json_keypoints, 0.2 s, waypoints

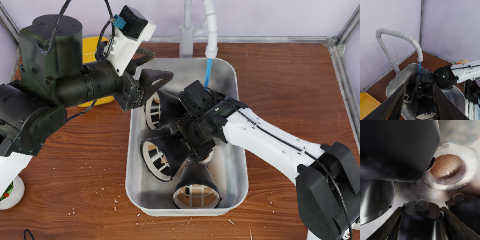R 319 -4 88, 9 38 -92, -78 -55 -30, 74. L 327 47 423, 52 -76 -38, -82 -58 3, 54. Camera 5 9 853, 45 -1 -89, 0 -100 1
{"right": {"points": [308.9, -48.6, 198.5, 355.9, 22.3, 101.8, 282.8, -29.3, 73.8]}, "left": {"points": [264.5, 137.9, 469.6, 297.3, 25.4, 424.5, 357.5, 68.0, 422.4]}}

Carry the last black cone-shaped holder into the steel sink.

{"right": {"points": [314.5, -40.8, 194.7, 349.9, 15.0, 91.1, 308.2, -14.2, 74.8]}, "left": {"points": [272.4, 135.3, 464.0, 301.3, 20.9, 420.8, 364.1, 61.6, 419.9]}}
